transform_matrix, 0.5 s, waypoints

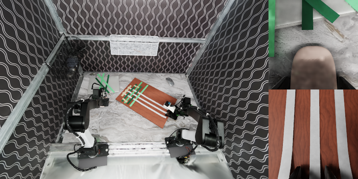R 219 -280 26, 36 44 -82, 76 -65 -2, 34. L 391 256 14, 54 -11 -83, -19 -98 1, 72. Camera -142 83 885, 59 -11 -80, -12 -99 4
right matrix: 0.543 0.758 0.361 0.219 0.616 -0.652 0.442 -0.280 0.571 -0.018 -0.821 0.026; gripper: 0.034
left matrix: 0.816 -0.194 0.545 0.391 -0.158 -0.981 -0.113 0.256 0.556 0.006 -0.831 0.014; gripper: 0.072

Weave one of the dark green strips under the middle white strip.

left matrix: 0.829 -0.155 0.538 0.398 -0.125 -0.988 -0.093 0.255 0.546 0.010 -0.838 0.064
